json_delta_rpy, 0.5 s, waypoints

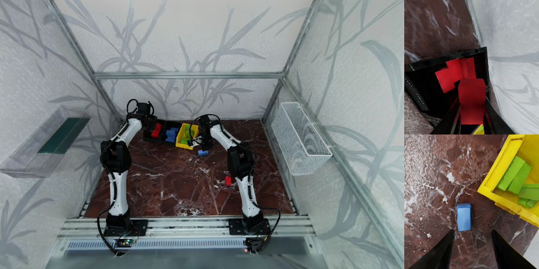R 445 -79 78, 16 24 -96, 94 27 22, 58. L 595 250 122, 59 -5 -81, 74 -35 57, 31. Camera -119 -69 881, 63 -1 -77, -1 -100 0

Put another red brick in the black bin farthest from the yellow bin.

{"right": {"position": {"x": 0.0, "y": 0.0, "z": 4.0}, "rotation": {"roll": 0.0, "pitch": 0.0, "yaw": -0.1}}, "left": {"position": {"x": 4.0, "y": 4.0, "z": -2.0}, "rotation": {"roll": 0.5, "pitch": -0.5, "yaw": 0.9}, "grip": 0.09}}
